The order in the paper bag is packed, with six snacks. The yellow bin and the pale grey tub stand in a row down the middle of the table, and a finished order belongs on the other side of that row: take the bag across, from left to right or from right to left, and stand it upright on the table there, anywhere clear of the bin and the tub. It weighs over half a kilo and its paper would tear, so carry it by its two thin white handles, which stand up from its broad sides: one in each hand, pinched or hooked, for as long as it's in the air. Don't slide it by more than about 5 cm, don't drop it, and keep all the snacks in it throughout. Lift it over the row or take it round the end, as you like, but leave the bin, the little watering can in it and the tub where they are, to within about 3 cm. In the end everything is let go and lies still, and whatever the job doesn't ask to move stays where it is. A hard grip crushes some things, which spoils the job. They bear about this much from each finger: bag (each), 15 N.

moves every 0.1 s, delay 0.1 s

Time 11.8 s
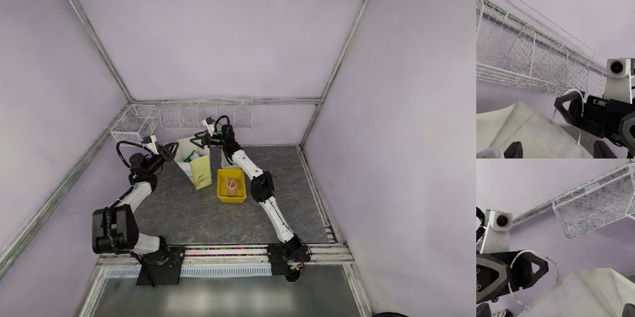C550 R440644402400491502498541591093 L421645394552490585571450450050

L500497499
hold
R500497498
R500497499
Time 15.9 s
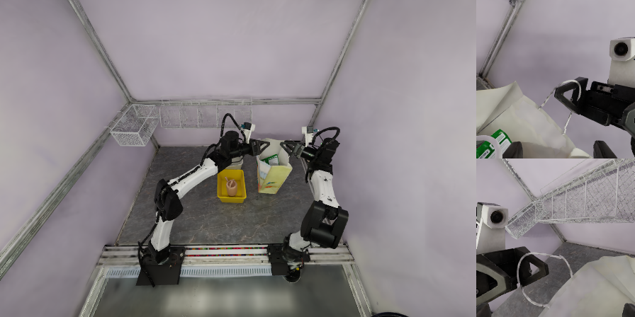C550 R554636384416501555546554570093 L535638386591508541538444426050

R502505495515498494500 L499493504514498488500
R502502495513499495500 L498492504513498490500
R503505496510499496500 L498494503511499491500
R503510497507500497500 L498499502509499493500
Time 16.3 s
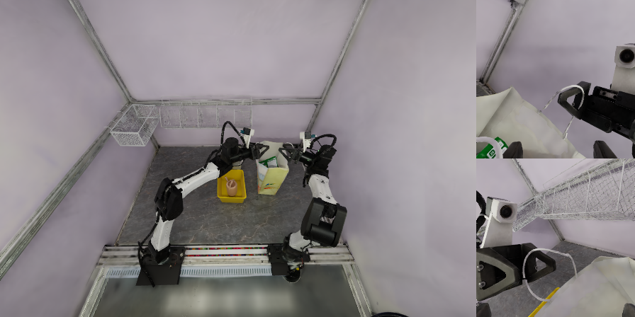C550 R553641382415499553547545576093 L536643387591501542536447424050

R504513499504500498500 L498503502508499494500
R504514500 L498506502506499495500
R505510501 L498506503505499497500
R505507501 L499506503503500498500
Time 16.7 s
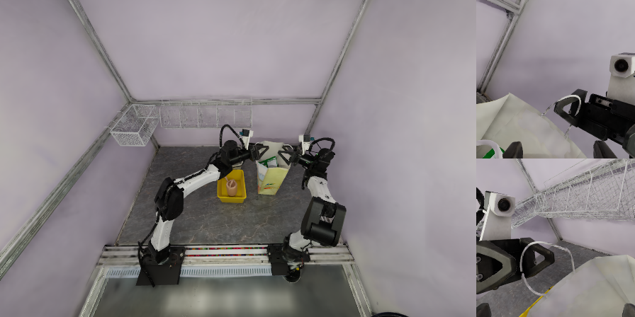C550 R553644381415498553547542578093 L535642386590495542534449421050

R505504501 L499506503
R505504501 L500506502
R505505501 L500507502
R504505501 L500507502
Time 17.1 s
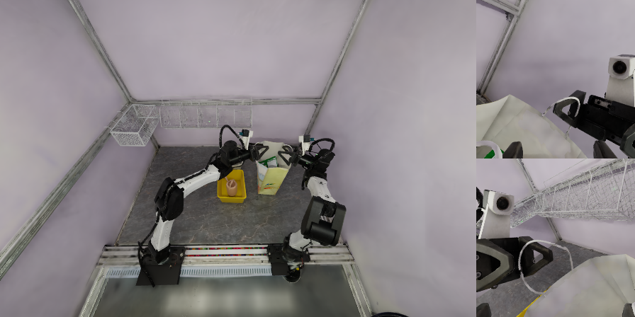C550 R553644382415498553547541578093 L535642386590494542534450421050

R502503500 L500506502
L500506503
L501506503
L500506503
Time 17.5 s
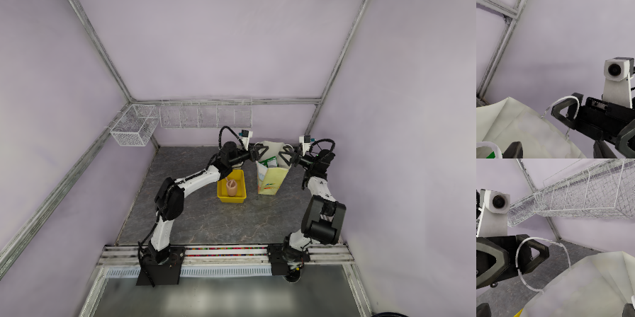C550 R554645382415498553547541578093 L535642386590492542533451420050

L500506502
L500506502
L500506502
R502503497 L498513501498499501500
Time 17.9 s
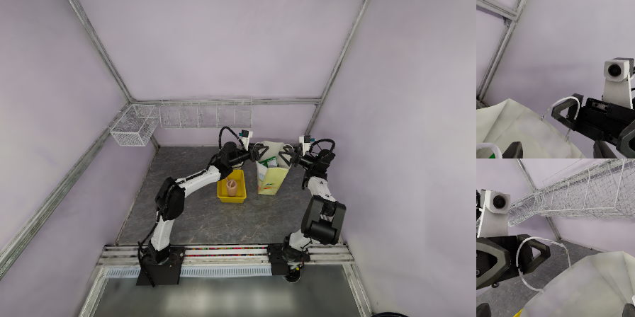C550 R554645382415498553547541578093 L535642386590491542533451419050

R505506494499500500500 L496520500497499502500
R511506490499503500500 L487520495497499503500
R516502486499506499500 L479510491497499503500
R523497480500510499500 L465495483499499503540
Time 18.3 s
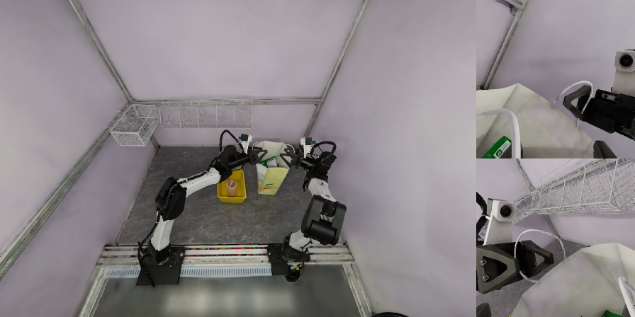C550 R557649381416499555549543576093 L534651386590496543535450421050

R528491474501512498500 L455482475499500503540
R531491471501514497500 L451477470500501503523
R532494472499514498500 L450477468500502503500
R526497477498512499500 L458482471499502503500
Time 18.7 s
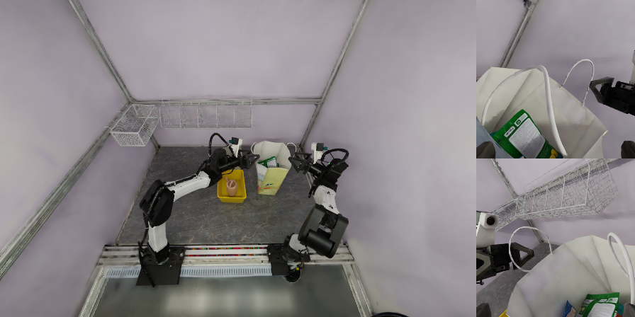C550 R568647373426500567561541568093 L520652382589500546540450423091

R520500481497509500500 L466488474498502504500
R509501489498505500500 L482492481498503503500
R501501493 L492496486498503502500
R496500496 L497498490498503502500
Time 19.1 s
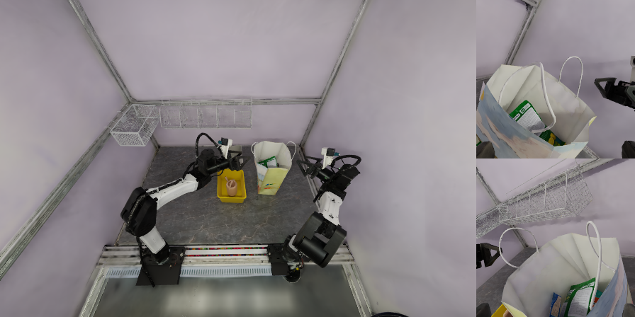C550 R576647369434501575569541560093 L510648377589502546541451423091

R496498496 L498498492498502502500
R496496496 L497496492
R496495496 L497495492
R496496497 L497493493
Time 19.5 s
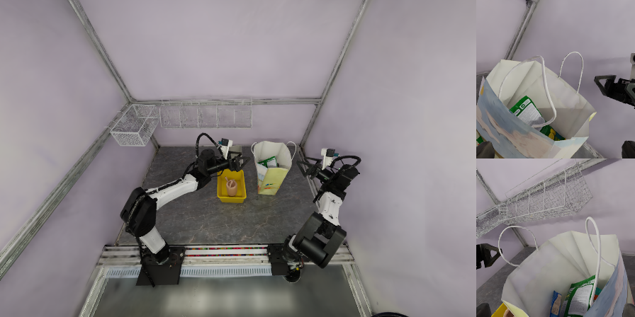C550 R576648368434502575569542560093 L510649376589504545541450423091

R498498498 L498493495
R499500500 L499496497
hold
hold
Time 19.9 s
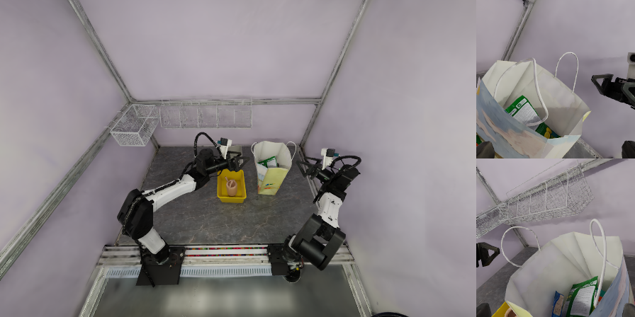C550 R575647368434502575569541560093 L509647374590504544540450423091

hold
hold
hold
hold
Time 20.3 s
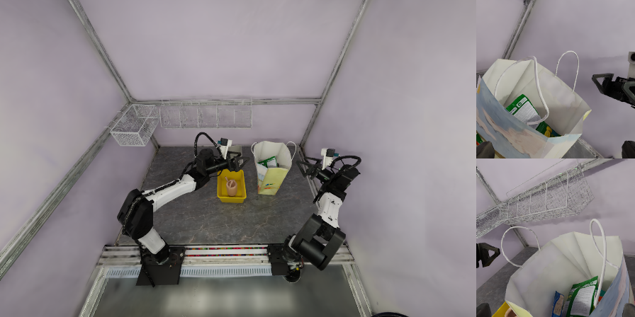C550 R575647368434502575569541560093 L509647374590504544540450423091

hold
hold
hold
hold
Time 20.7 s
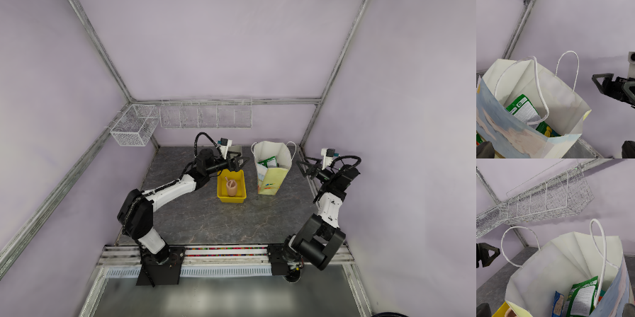C550 R575647368434502575569541560093 L509647374590504544540450423091

hold
hold
hold
hold
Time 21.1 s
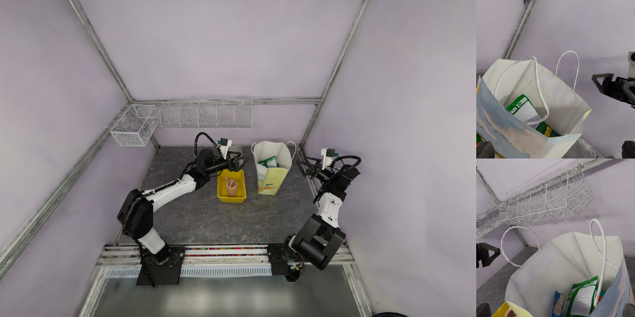C550 R575647368434502575569541560093 L509647374590504544540450423091

done
